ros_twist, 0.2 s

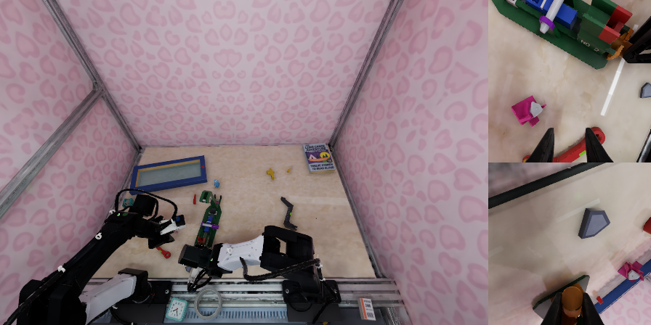R 132 111 30, 41 41 -81, 16 85 50, 20. L 181 227 79, 14 -33 -93, -94 -33 -2, 32. Camera -114 -80 884, 64 1 -77, 0 -100 -2

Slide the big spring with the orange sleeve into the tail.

right_twist: {linear: {x: 0.000, y: -0.004, z: 0.001}, angular: {x: -0.02, y: 0.00, z: 0.00}}
right_gripper: {position: 0.035}
left_twist: {linear: {x: 0.000, y: 0.000, z: 0.000}, angular: {x: 0.00, y: 0.00, z: 0.00}}
left_gripper: {position: 0.032}
